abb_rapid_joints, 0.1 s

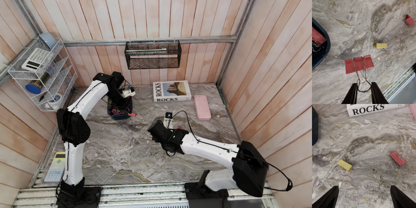R joints 52 74 47 -31 34 50, 260 -123 134, 70 0 -72, -11 -99 -10, 80. L joints -22 126 126 -85 24 8, 382 77 165, -9 -40 -91, -49 -78 39, 19. Camera -142 -72 857, 64 -1 -77, -4 -100 -2
T_ROB_R: MoveAbsJ [52.0,74.1,46.6,-30.6,34.5,49.9], vmax, fine, tool0;
T_ROB_R: g_MoveTo 79.9;
T_ROB_L: MoveAbsJ [-21.8,126.3,125.8,-85.2,23.8,7.6], vmax, fine, tool0;
T_ROB_L: g_MoveTo 19.4;

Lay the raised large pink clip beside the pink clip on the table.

T_ROB_R: MoveAbsJ [57.7,71.7,39.9,-14.7,43.7,40.2], vmax, fine, tool0;
T_ROB_R: g_MoveTo 79.8;
T_ROB_L: MoveAbsJ [-23.5,120.6,119.2,-83.5,27.3,-8.4], vmax, fine, tool0;
T_ROB_L: g_MoveTo 6.4;
